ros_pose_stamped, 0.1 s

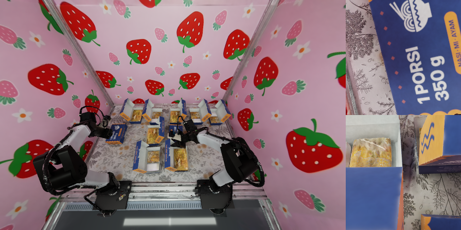R 246 -52 107, -1 79 -62, 100 0 -2, 37. L 321 431 126, 38 12 -92, -20 -96 -21, 73. Camera -73 -51 800, 64 -1 -77, -1 -100 0
right_pose: {position: {x: 0.2462, y: -0.0515, z: 0.1071}, orientation: {x: -0.638, y: -0.633, z: -0.304, w: 0.315}}
right_gripper: {position: 0.0374}
left_pose: {position: {x: 0.3210, y: 0.4311, z: 0.1257}, orientation: {x: -0.971, y: 0.119, z: -0.187, w: 0.084}}
left_gripper: {position: 0.0732}

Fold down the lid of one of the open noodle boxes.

right_pose: {position: {x: 0.2461, y: -0.0514, z: 0.1072}, orientation: {x: -0.638, y: -0.633, z: -0.304, w: 0.315}}
right_gripper: {position: 0.0315}
left_gripper: {position: 0.0740}
